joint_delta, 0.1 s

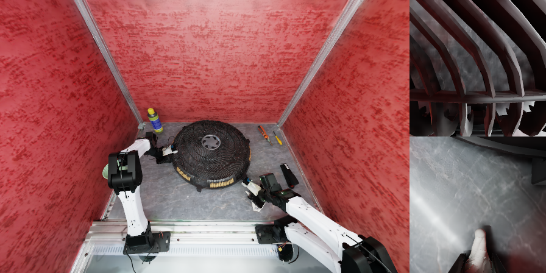R joints 14 57 18 -30 -12 -26, 177 -227 15, 29 28 -92, 68 -73 0, 20. L joints 4 127 91 -50 30 80, 430 251 17, 9 -48 -87, -98 -21 2, 27. Camera -25 52 797, 63 -4 -77, -6 -100 1

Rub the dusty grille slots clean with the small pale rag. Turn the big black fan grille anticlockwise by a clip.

R460493569390495433480 L501505490516505500483
